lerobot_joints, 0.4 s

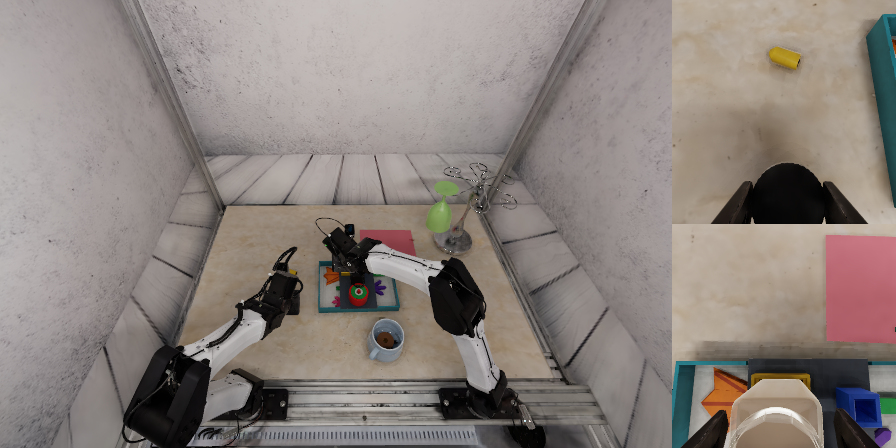R joints 48 124 100 -41 24 40, 402 28 92, 57 1 -82, 3 -100 1, 71. L joints -24 67 28 -15 -14 -19, 281 230 66, 62 1 -78, 1 -100 -1, 43. Camera -144 76 886, 67 0 -74, 0 -100 0
{"right_j1.pos": 47.9, "right_j2.pos": 123.9, "right_j3.pos": 100.2, "right_j4.pos": -41.0, "right_j5.pos": 23.7, "right_j6.pos": 40.3, "right_grip.pos": 74, "left_j1.pos": -23.9, "left_j2.pos": 67.3, "left_j3.pos": 28.3, "left_j4.pos": -14.7, "left_j5.pos": -14.5, "left_j6.pos": -19.0, "left_grip.pos": 45}

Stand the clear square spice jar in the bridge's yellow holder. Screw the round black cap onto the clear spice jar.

{"right_j1.pos": 47.9, "right_j2.pos": 123.8, "right_j3.pos": 100.9, "right_j4.pos": -41.3, "right_j5.pos": 24.2, "right_j6.pos": 40.3, "right_grip.pos": 74, "left_j1.pos": -23.9, "left_j2.pos": 67.3, "left_j3.pos": 28.3, "left_j4.pos": -14.7, "left_j5.pos": -14.5, "left_j6.pos": -19.0, "left_grip.pos": 0}
